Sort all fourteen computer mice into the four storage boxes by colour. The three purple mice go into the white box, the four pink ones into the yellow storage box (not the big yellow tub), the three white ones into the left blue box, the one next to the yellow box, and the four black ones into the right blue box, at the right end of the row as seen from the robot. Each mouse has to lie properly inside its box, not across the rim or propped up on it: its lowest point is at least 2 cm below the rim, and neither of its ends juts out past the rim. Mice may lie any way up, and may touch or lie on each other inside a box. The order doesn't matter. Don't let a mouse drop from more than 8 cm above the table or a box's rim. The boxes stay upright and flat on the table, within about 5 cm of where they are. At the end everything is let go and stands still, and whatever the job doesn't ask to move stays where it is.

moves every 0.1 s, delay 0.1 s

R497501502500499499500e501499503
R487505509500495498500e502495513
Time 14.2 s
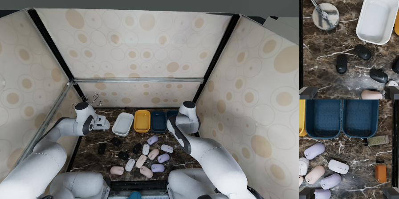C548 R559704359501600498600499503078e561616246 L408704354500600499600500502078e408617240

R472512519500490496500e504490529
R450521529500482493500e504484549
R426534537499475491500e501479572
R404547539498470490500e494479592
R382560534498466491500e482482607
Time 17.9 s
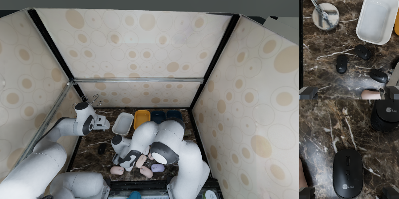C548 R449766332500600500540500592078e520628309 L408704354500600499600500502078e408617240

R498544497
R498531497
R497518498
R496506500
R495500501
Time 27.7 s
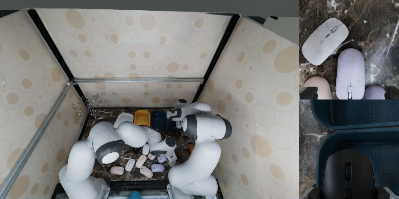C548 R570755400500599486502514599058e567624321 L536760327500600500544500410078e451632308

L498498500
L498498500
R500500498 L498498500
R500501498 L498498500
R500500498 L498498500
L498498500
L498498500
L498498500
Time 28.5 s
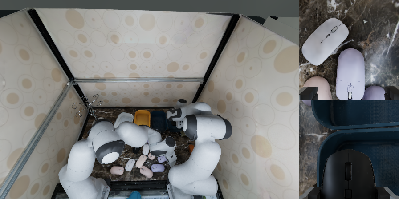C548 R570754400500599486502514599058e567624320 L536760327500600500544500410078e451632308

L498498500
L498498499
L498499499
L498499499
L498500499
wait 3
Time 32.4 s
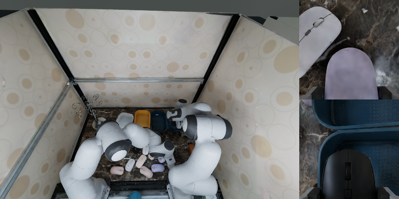C548 R570754400500599486502514599058e567624320 L537770326502600501539500408057e455638312

L481456509499503503490
R500513504 L476469513498504504490
R500525507 L472481515497505504490
R500537508 L468491517497506504490
R500545509 L467495519496506504490
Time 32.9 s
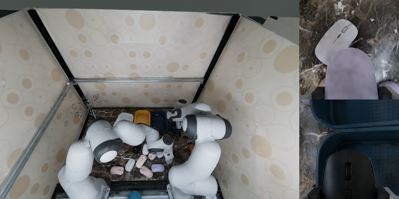C548 R570758400500599486502514599058e568626323 L530759334500600504535504406057e447631310

R500548506 L467496519496507504490
R500547504 L468495520497507504490
R500534505 L469494520497507504490
R500520506 L469493520498507504490
R501508508500500500514 L468493520498507504490
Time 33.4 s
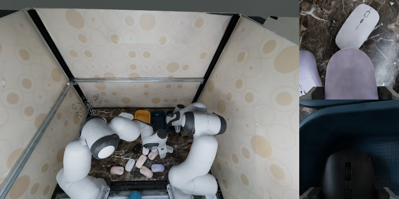C548 R570772398500599485502515599058e569632330 L520760344497600503529504404057e442629312

R501501509501500500509 L468493521498507504490
R501484507501500500509 L469492519499506504490
R500470504 L472492518499506504490
R500460500 L475491515499506503490
R492450494499498500500 L475487515499507503490
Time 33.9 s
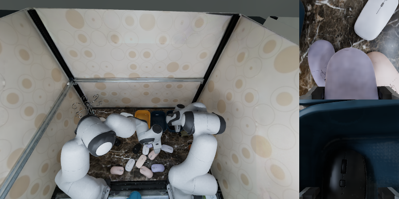C548 R570769401500599487502513599067e569631329 L511759353495600504523505403057e438628313

R485446489499497501500 L473483517499507504490
R484457486499497501500 L478485512499506504490
R476471479500494502506 L474480515499506504490
R470484473500491502506 L472478518499506503490
R463491469500489502505 L467474522499507504490
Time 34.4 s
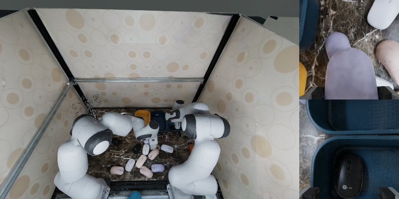C548 R565757399502599487498513599072e566624321 L504755360493600506517507402057e434626312

R470494474500490502500 L472478517498506503490
R469494474501488502500 L470483518498506503490
R468493473502487502500 L469488518498506503490
R469493474502487501500 L470492517497506503490
R465492472502485501500 L467494522497507503490
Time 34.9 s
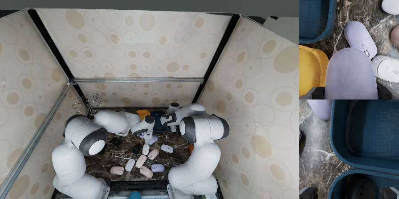C548 R552757392502599488486513598072e562622318 L494750370491599508510509401057e429623311

R463492470503484501500 L465495525498508504490
R467492472503485501500 L468495523498507503490
R466492471503485501500 L468495526499508503490
R466492471502484500500 L468494528500509503490
R470492473502485500500 L472494527500509503490
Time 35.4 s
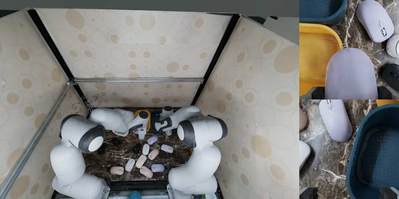C548 R538757383503599490470510595072e558620314 L482750380489599508503508400057e425623313

R468492473502484500500 L471494531501509503490
R466493472503484501500 L471495533501509503490
R470493474503485501500 L474496531501508503490
R468493473503485501500 L473498532500509502490
R468494472502484500500 L472499534500509502490
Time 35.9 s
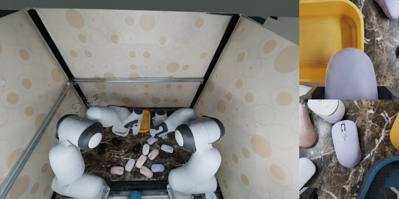C548 R523757375503600493455508589072e554618310 L470749390486598511496511401057e422623314

R471494475502485500500 L475501532500509502490
R469495474502485500500 L474503535500509502490
R468496474503484501500 L474505536500509502490
R471497476503486501500 L477506534500509501490
R469498475502485501500 L476507536500509501490
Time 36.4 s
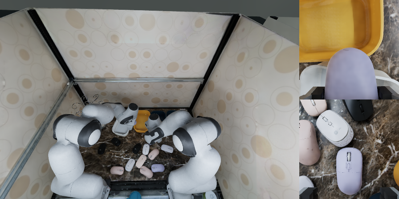C548 R510757367503600495441506580072e550618308 L459747401484598514488512402057e419624316

R468500474502485501500 L475508538500510501490
R471500477502486500500 L477508536500509501490
R468502476502486501500 L476514536500509501490
R466503476502487501500 L476520537500509501490
R467504477501488501500 L479522533500509501490
